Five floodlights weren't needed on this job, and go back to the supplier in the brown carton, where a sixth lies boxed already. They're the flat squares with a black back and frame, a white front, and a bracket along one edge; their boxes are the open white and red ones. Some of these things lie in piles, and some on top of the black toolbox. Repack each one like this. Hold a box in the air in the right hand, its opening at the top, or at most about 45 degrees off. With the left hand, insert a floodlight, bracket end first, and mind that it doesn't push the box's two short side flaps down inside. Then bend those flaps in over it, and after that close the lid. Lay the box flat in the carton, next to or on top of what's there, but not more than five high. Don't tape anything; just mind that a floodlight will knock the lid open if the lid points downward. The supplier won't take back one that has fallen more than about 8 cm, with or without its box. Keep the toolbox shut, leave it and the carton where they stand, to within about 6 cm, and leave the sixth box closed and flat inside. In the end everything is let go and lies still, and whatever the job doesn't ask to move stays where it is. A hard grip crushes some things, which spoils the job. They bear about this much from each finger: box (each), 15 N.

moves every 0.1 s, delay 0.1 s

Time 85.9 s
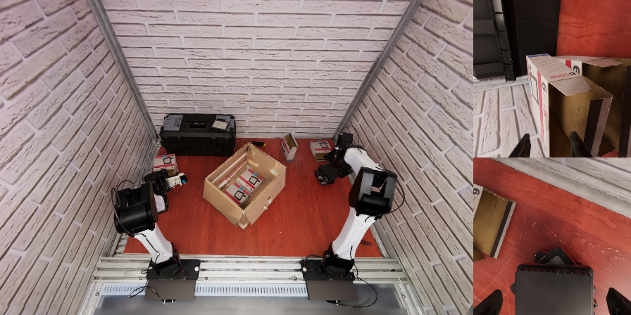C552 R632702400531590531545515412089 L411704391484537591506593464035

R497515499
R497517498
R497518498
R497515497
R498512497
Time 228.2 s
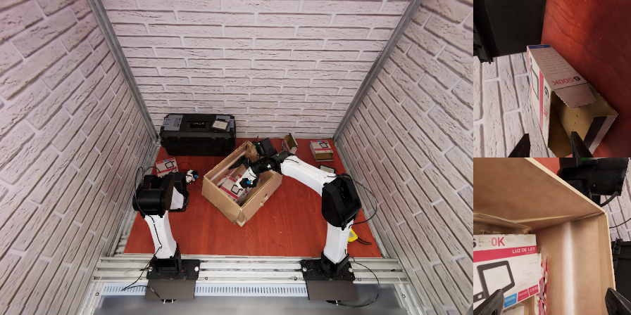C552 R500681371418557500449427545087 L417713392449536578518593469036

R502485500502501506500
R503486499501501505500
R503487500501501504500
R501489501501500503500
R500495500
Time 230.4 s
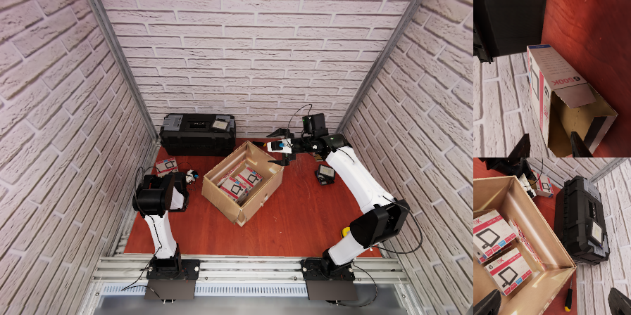C552 R539645380424554536500444583092 L417713392449536578518593469036

R561542516471537499500
R561545517472538500500
R561545517474538501500
R561542517476539501500
R561540517478539502500
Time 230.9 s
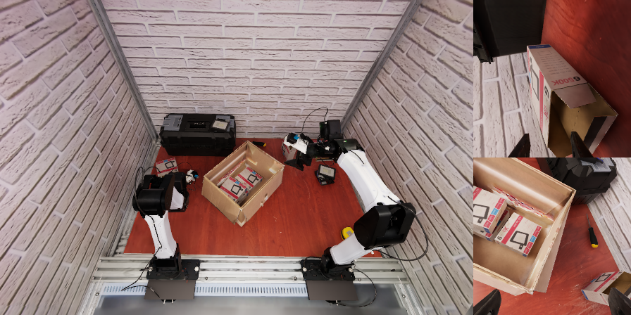C552 R563660385442567547542475587092 L417713392449536578518593469036

R561539519480539502500
R561542520481540503500
R561545522481540503500
R562550522481541504500
R563550522481541504500
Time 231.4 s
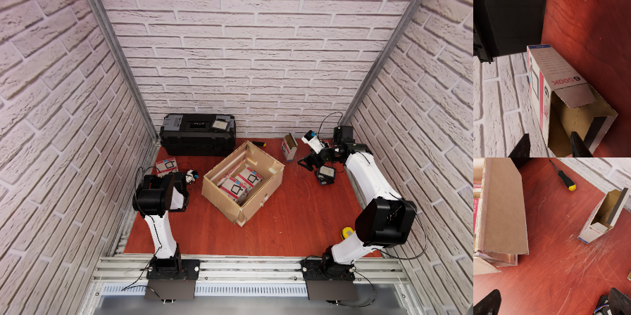C552 R585672391462576553580497560092 L417713392449536578518593469036

R564549521482542504500
R564547521484542504500
R564546521485542504500
R565543522487542503500
R566540523488543502500
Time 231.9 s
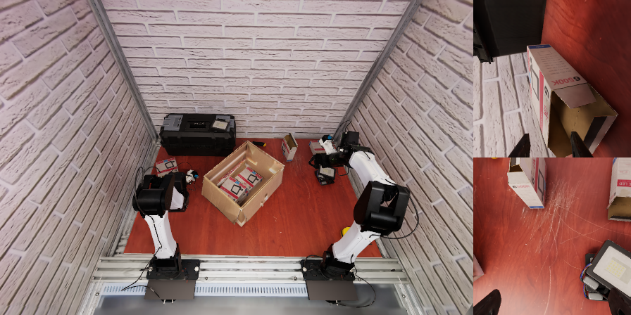C552 R607689396482585549598514512092 L417713392449536578518593469036

R567538523490543502500
R559533520491538501500
R551530516493533500500
R533520510495522498500
R520512506497513497500
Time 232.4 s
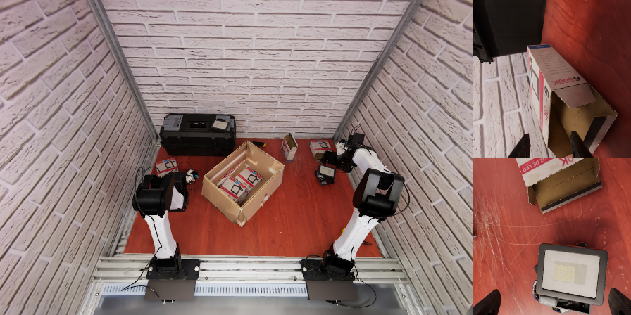C552 R626701403497590544593519467092 L417713392449536578518593469036

R512507505498506497500
R510506505498503496500
R510507505498502496500
R509509503498502496500
R507509501497501497500
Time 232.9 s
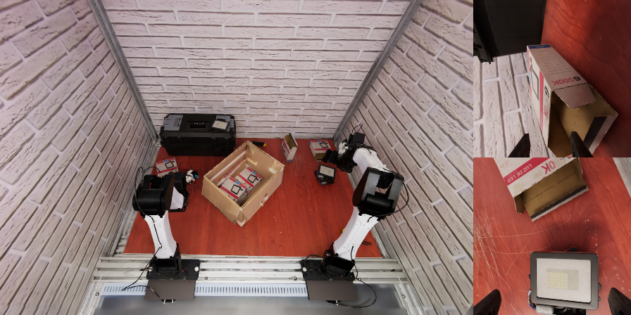C552 R628701404500590544591518463092 L417713392449536578518593469036

R505506500498501498500
R503502501
hold
hold
hold
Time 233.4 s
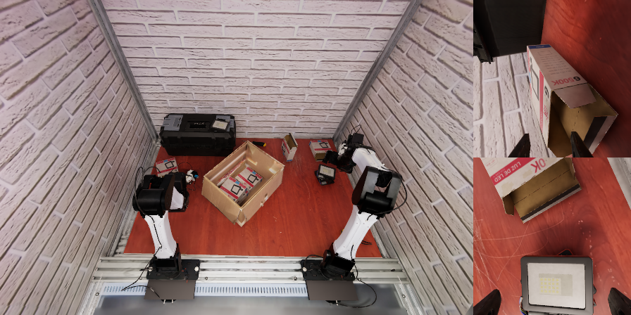C552 R629702404502591542591515462092 L417713392449536578518593469036

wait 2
R500506500
R501511500
R501517500
R501522500
R501519498
R501519498
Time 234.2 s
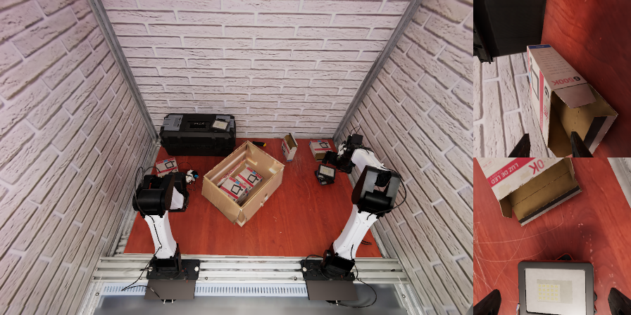C552 R629706405502590543591515462092 L417713392449536578518593469036

R501516498
R501517498
R500515497
R500515497
R500515497
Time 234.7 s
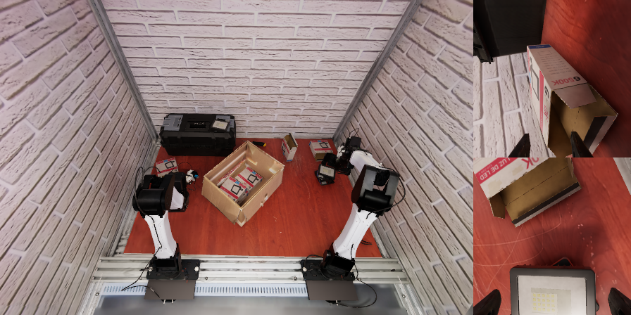C552 R630709405503590543591515462092 L417713392449536578518593469036

R500517497
R500517496
R499515496
R499511496
R499508496
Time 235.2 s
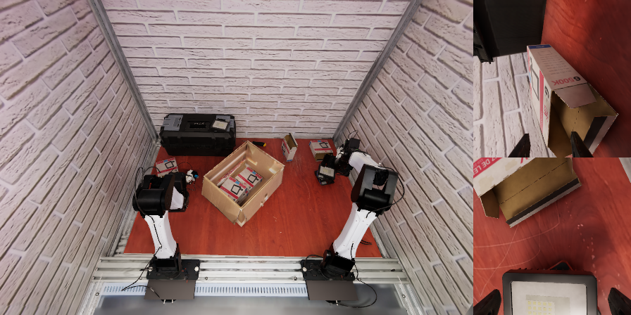C552 R630711405503590543591515461092 L417713392449536578518593469036

R498508496
R498508495
R499507496
R499504498
hold
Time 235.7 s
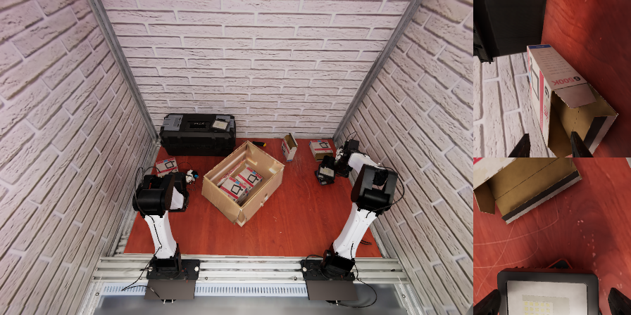C552 R630713404503591542591515461092 L417713392449536578518593469036

R497501501
R495501502
R492501503
R490501503
R492501503
R493501502
R494501501
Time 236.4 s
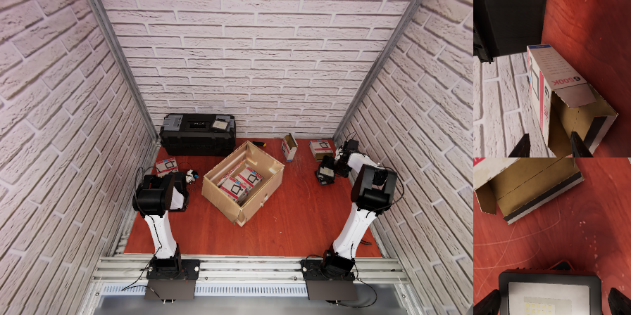C552 R629713405502590543591515462092 L417713392449536578518593469036

R495501501
R496501501
R495501501
R496501501
R498500500
hold
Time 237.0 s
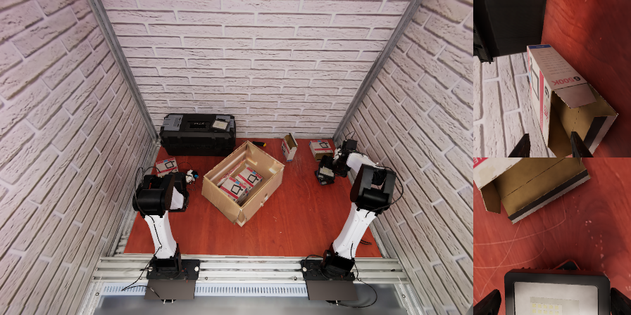C552 R628714405502590543591516462092 L417713392449536578518593469036

hold
R500502500499499497500
R500504500498499495500
R499506500497499493500
R499507500497499491500
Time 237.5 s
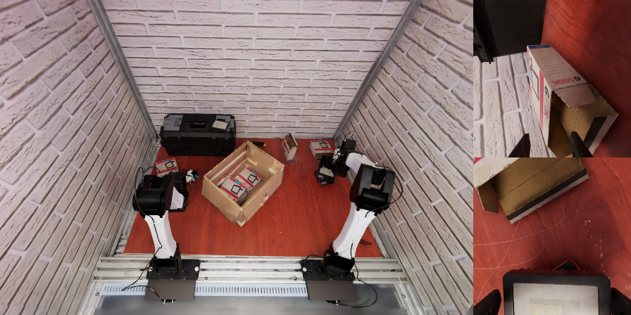C552 R627714405505591541591512461092 L417713392449536578518593469036

R500507500496499490500
R501508500496499489500
R502509500496499490500
R502506500498499493500
R503502500499499495500
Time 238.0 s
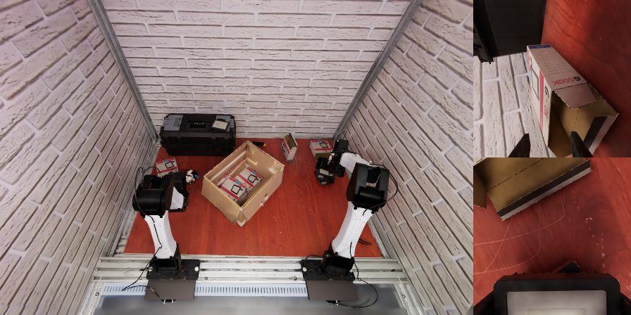C552 R627718405515592537592501461092 L417713392449536578518593469036

R503500500500499497500
R502499501
hold
R501499500500498499460
R501499500500499499460
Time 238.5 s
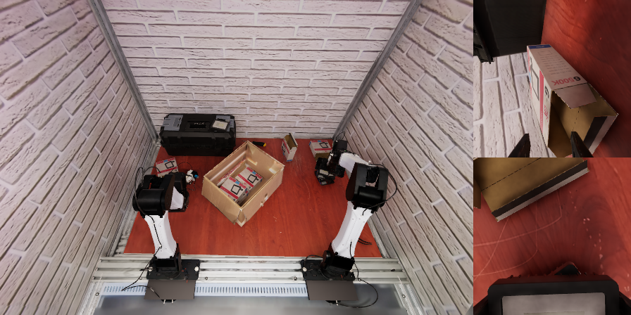C552 R628718405516592537592499461090 L417713392449536578518593469036

R500500500500499499460
R500500500500499499460
R501500500500499499460
hold
hold
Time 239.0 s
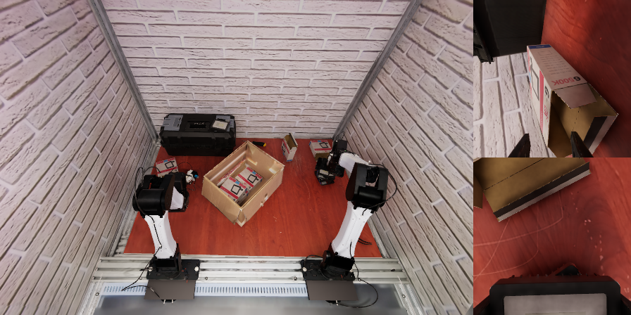C552 R627718405516591537593498462090 L417713392449536578518593469036

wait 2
R501495499
R501490499
R493479489498493500490
R486468479496486499490
R474463463494475499490
R463459453494467500490
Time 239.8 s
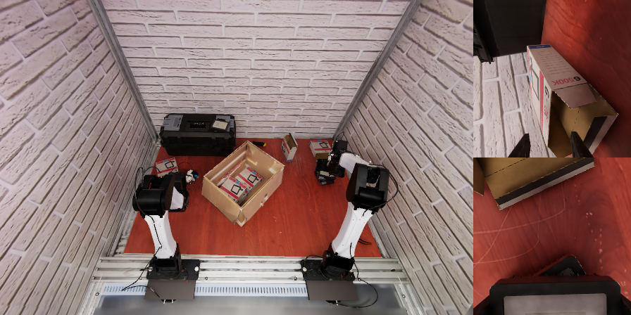C552 R626716400515593533596494472090 L417713392449536578518593469036

R456463450496461501490
R453470451497457503490
R452480451498456504490
R452486450498455504490
R450489450498455505490
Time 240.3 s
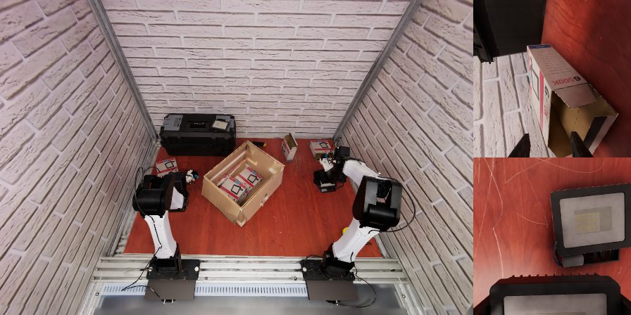C552 R612710378501596528598494521090 L417713392449536578518593469036

R450489450499455505490
R450490450500455506490
R451492448500455507490
R450494447500455508490
R450495446501456509490
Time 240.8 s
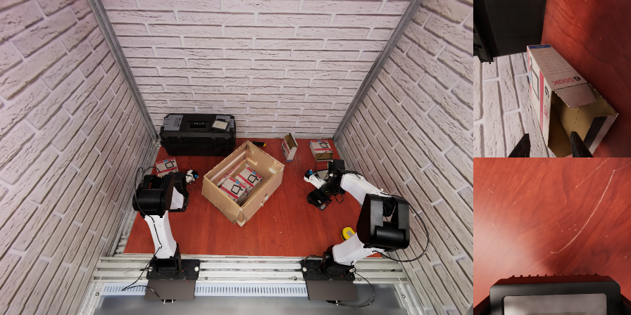C552 R596711357486597519572497569090 L417713392449536578518593469036

R449495444501456510490
R450495444501457511490
R450495443500457512490
R450496441500458513490
R450497439499458514490
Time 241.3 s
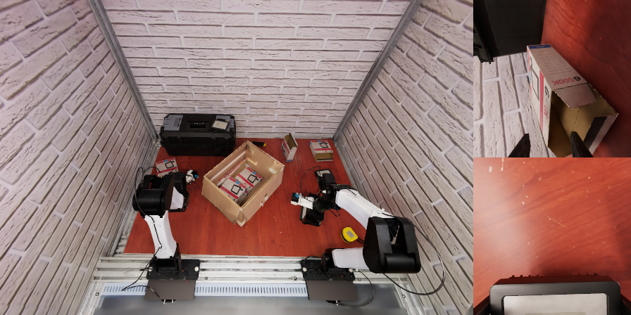C552 R580714336473596507524500597090 L417713392449536578518593469036

R450497438499459514490
R458503449498467513490
R467508459498475512490
R479510476497487510490
R485508489499494509490
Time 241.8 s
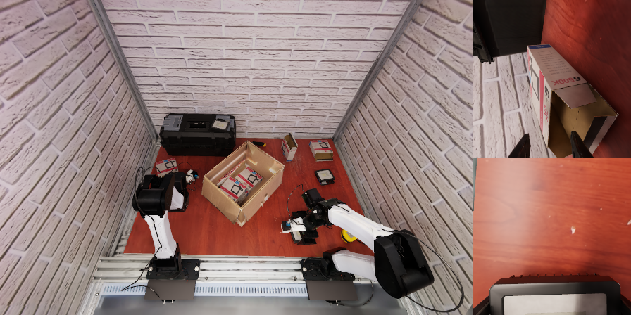C552 R569720318467594493482501598090 L417713392449536578518593469036

R487500498499498508490
R488496499499500508490
R489492498498500507490
R489492495497500507490
R490492494496500507490
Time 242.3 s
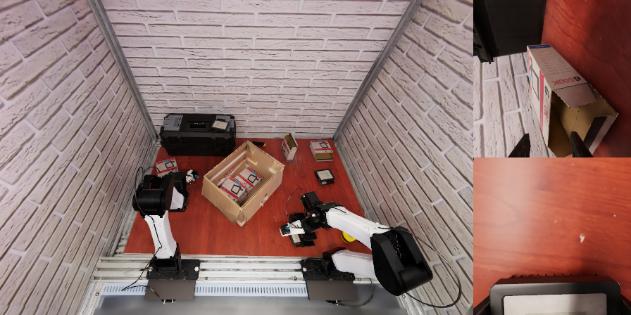C552 R568722319465594495480498598090 L417713392449536578518593469036

R490492493496500507490
R492492494496500506490
R494493495497501504490
R496495497498501503490
R498496500
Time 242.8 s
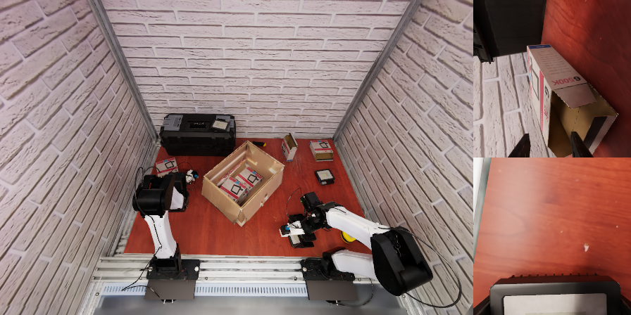C552 R566721317460591491480501598090 L417713392449536578518593469036

R499497502
R500498503
R500499503
R500500502
hold
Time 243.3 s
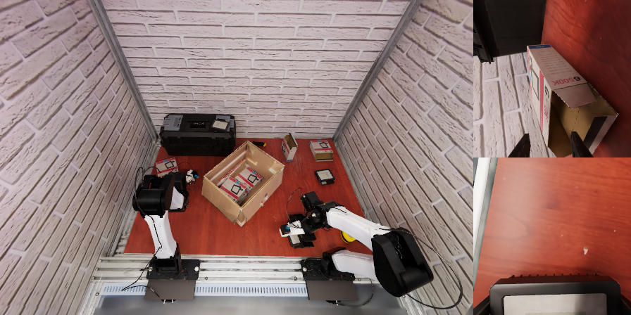C552 R565720317459591491480501598090 L417713392449536578518593469036

R501503501
R501505501
R500508501
R500511500
R501513499
R502515497
R502514497
R502514497
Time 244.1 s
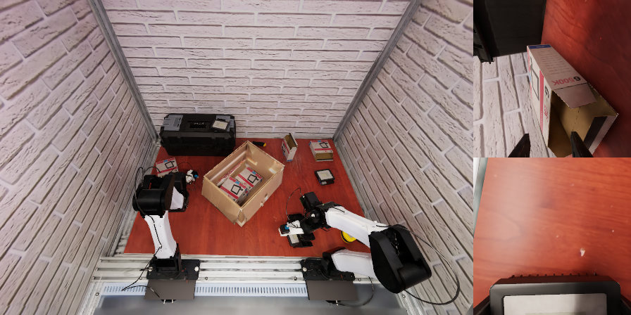C552 R565722318459591492480500598090 L417713392449536578518593469036

R502512497
R501509497
R500500500500500500490
hold
hold
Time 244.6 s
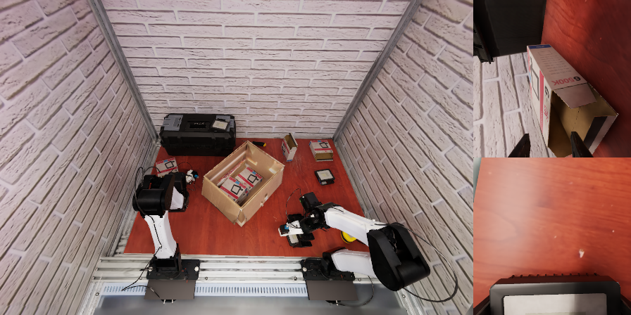C552 R565723319459591493480499598090 L417713392449536578518593469036

hold
R500500500500500500514
hold
hold
hold
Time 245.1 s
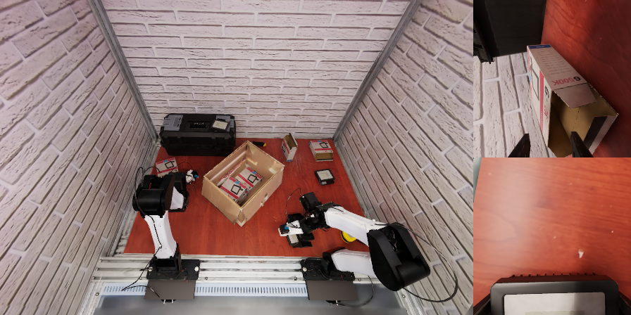C552 R565723319458591493480499598092 L417713392449536578518593469036

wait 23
R501497499 L496503502
R501493499 L493505504501499500500
R500488499 L489507505502498500500
R500486500 L488510507503498500500
R500484502 L489508512
R500483502 L489504516
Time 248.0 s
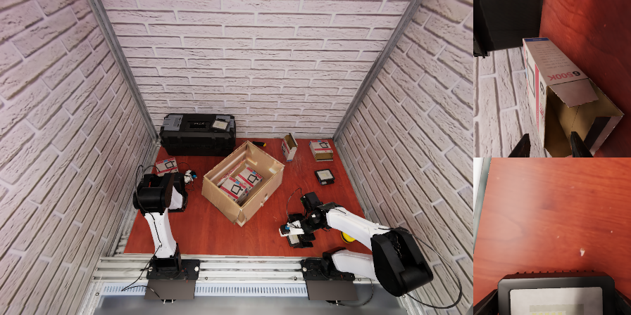C552 R565720318458591493480499598092 L413716392447536577519593470036

R499478502 L490499519
R499474502 L490500518
R500471502 L491504516
R500473501 L492508514
R501478499 L494509511497502501500
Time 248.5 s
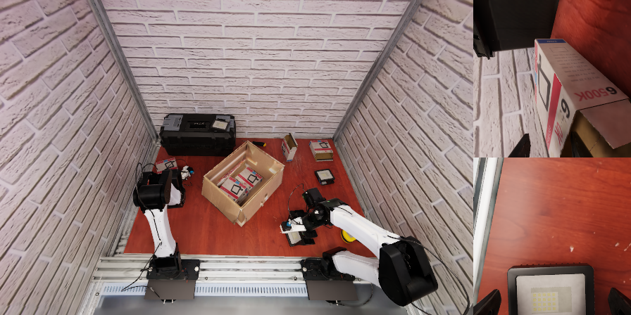C552 R565711319458590494480497598092 L409713399447532578520595475036

R501486498 L497510506496502501500
R501492499 L499512503496502501500
R500495500 L500512502496501500500
R500495502 L499511501496501500500
R499495504 L499510501496501500500
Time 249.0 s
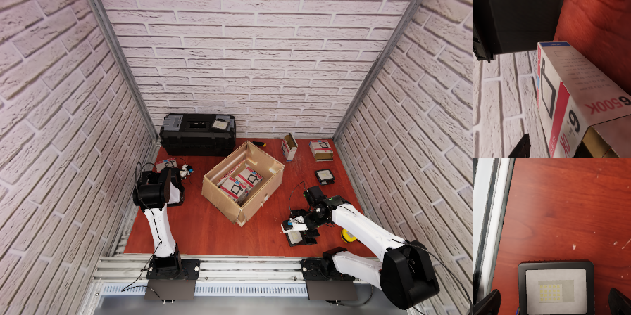C552 R565709318459591492480500598092 L409713400448532579519595474036

R499495504 L499510501497501501500
R499495504 L499509501497500501476
R500497503 L499507501498500501476
L500501501499500500487
hold
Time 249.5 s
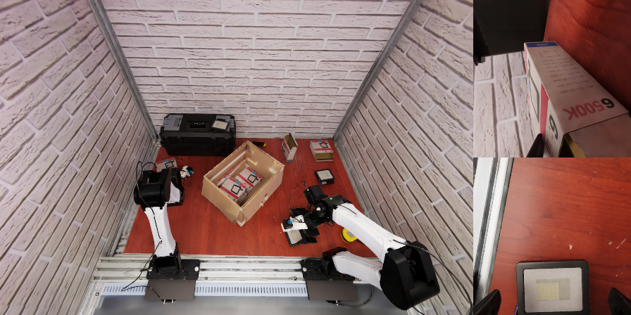C552 R565708318458591493480499598092 L409716400448534578519594471013

hold
hold
L499495502502500503500
L498492503504500505500
L498489504505500506500
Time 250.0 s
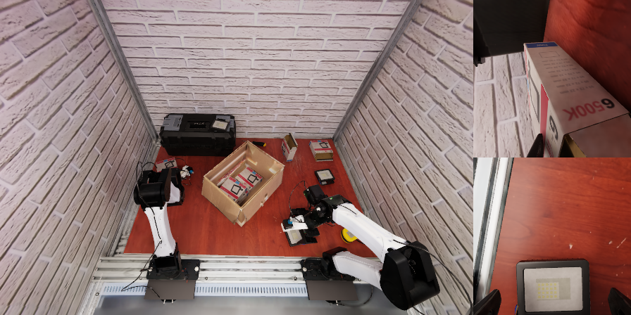C552 R565708318459591493480499598092 L409716400448534578517594471013

L498487505507500506500
L497484506507500507500
L497483506508500507500
L497483506508499507500
L497486504507499505493
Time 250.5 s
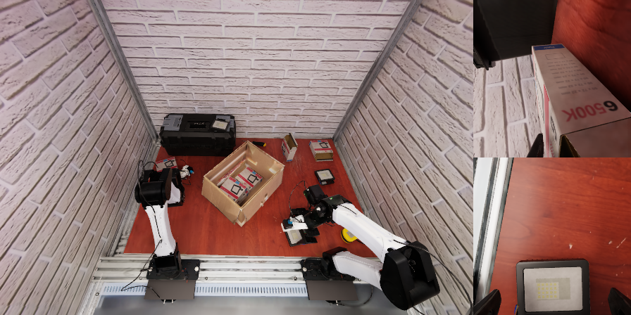C552 R565708319459591493480499598092 L408713402447527580511596474013

L498489502505498503493
L498490501504499502500
L499497499
L499498498
L499499498
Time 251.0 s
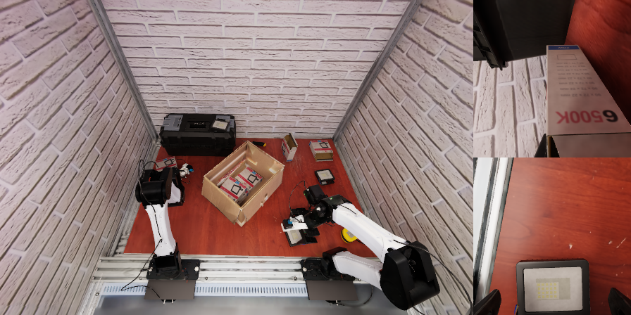C552 R565708319459591493480499598092 L408711403447523581508597478003

L499499498
hold
hold
hold
hold
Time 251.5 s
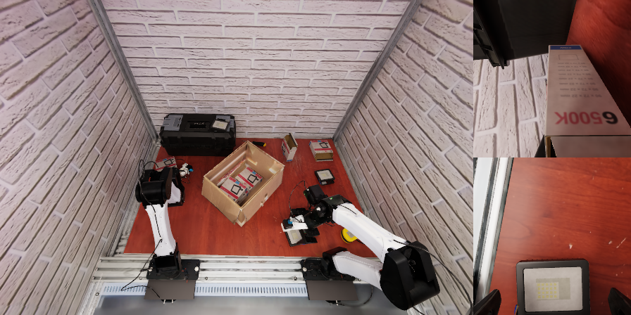C552 R565708319459591493480499598092 L408710403446522581508597478003

hold
hold
hold
R496498510504502502487 L501495500
R492496519509503505487 L501489500
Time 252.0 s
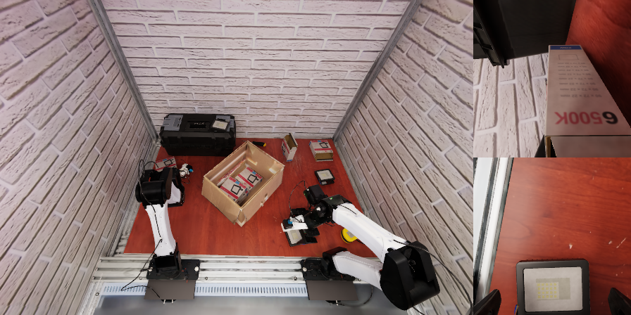C552 R565708319459591493480499598087 L408710403446522581508597478003

R483487539518506511493 L510473496503502493500
R476479554526508516500 L519457492506505487500
R471468560530509521500 L534445488510509476500
R469460563532509524500 L546443487513512468500
R470451558532507526500 L554454484509515462500
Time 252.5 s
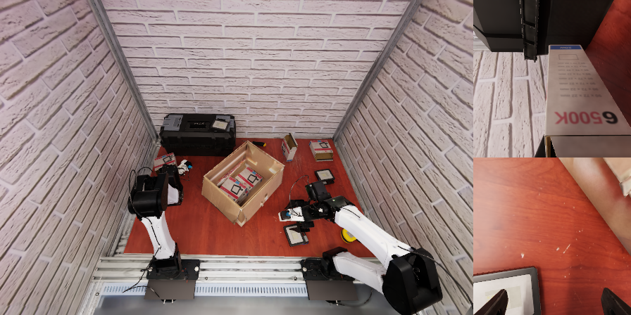C552 R558701335446581523491468594080 L413693399452521585521597488003

R472444553532506527500 L557464481505516459500
R474435546533504528500 L556470479501516457500
R476427541534503528500 L557472477498515455500
R480420532535500528500 L557473476494515454500
R482415524535498528500 L558469477492514454500
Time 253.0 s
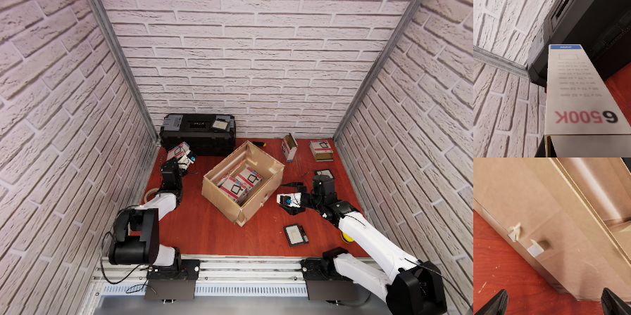C552 R550680352430548552511434575080 L433675391480527594562578491003

R486411511536496528500 L558462477491513454500
R489408502536495527500 L558460475489512454500
R493407489537493526500 L556462473486511455500
R497406480538491525500 L555462471484510455500
R499420475533491521500 L555462470481510456500
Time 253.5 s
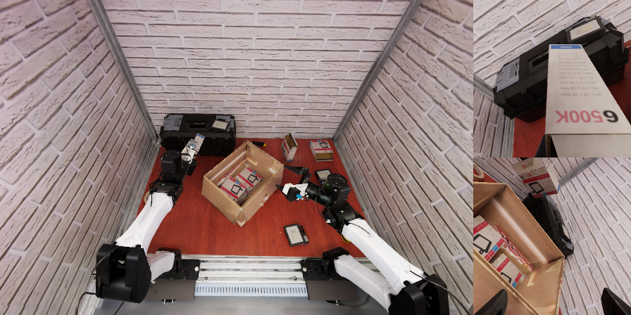C552 R545649354419501559531416544080 L454656385510534593591536477003

R502433473529492518500 L555460468479509457500
R502457480520495512500 L554458467477508458500
R502476487512497508500 L553458466475508459500
R502489494506498504500 L552462466471507461500
R502496496503499503500 L552465466467506463500
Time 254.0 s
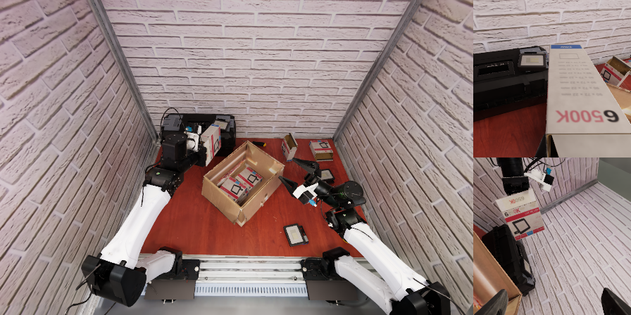C552 R545632348417477550540412526080 L475635378538539584592483466003

R502499498502500502500 L551469465465505465500
R502499499 L550471464463505467500
R502499499 L547479463462504469500
R502498500 L547484463461504470500
R501498500 L547495462460504472500
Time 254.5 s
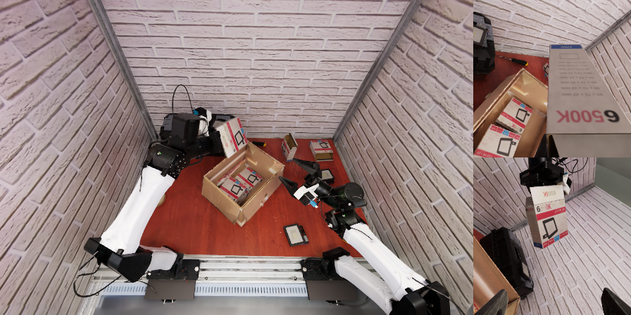C552 R545632348417475549541412525080 L495621369561546565574437475003

L547501462459504472500
L547509463458503475500
L546512465458503476500
L540509470463502481500
L533507474469502484500
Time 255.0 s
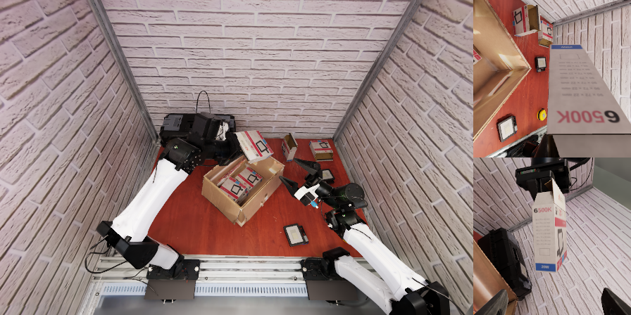C552 R545632348417474549542412524080 L514626359577551539551415510003

L520502482479501489500
L511498487488501493500
L505495491494501495500
L503495492497502497500
L503495493498503497500
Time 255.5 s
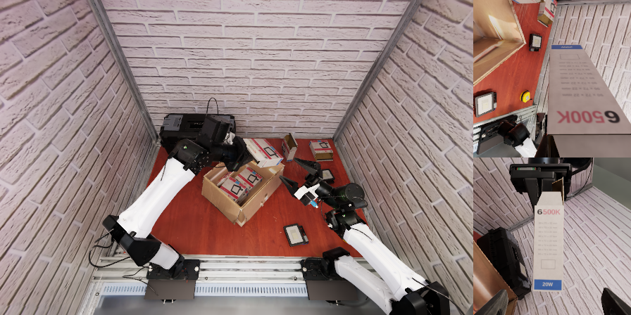C552 R545632348417474550542413524080 L519627356580550533544414525003

L502495493498503498500
L502496493499503498500
L501496495
L500497497
L499497498
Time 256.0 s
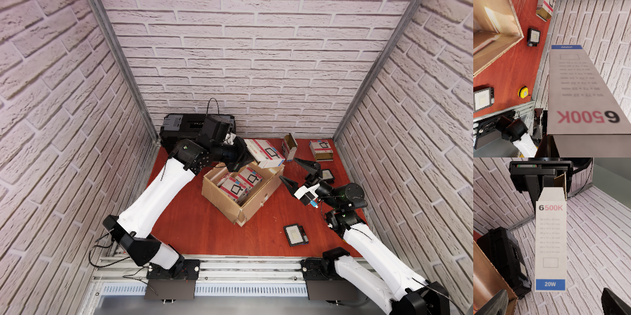C552 R545632348417474550542413524080 L519627355582549529543413525003

L499498499
L499498499
L499498499
L499498499
L499498499
L499498499
L499498499
L499498499
L499498500
L498498500
L498498500
L499498500
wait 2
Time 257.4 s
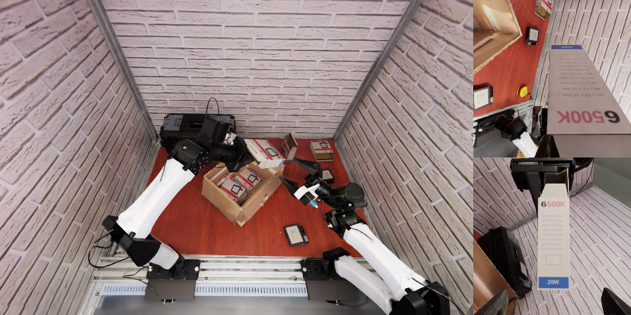C552 R545632348417474550542413525080 L519626354582549529543413525003

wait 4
R496499503500499501500
R492498507
R489496509501499501500
R487492511502499502500
R488485510504500502500
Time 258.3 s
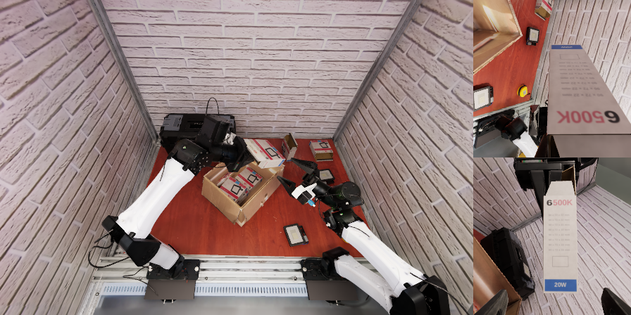C552 R542635351416477550541413529080 L519626354582549529543413525003

R488482509505500502500
R489478506506500503500
R488481507505501503500
R487484508504501502500
R487484508504501502500
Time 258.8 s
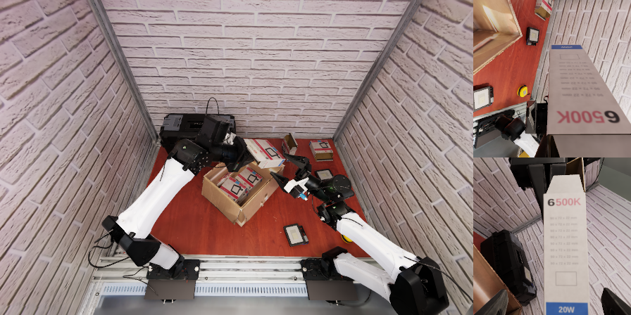C552 R537633354416476548541413529080 L519626354582549529543413525003

R488483509504502502500
R488483509504502502500
R488484509504502502500
R490485508504501502500
R491487507504501501500
